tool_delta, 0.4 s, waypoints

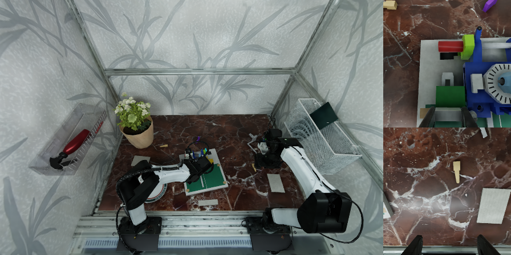R 357 749 370, 0 99 13, 100 0 0, 60. L -18 838 410, -12 78 62, 98 1 18, 28. Camera 902, 0 77 64, 100 1 0

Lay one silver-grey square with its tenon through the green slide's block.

R500500500500500500501 L502501501500501499515
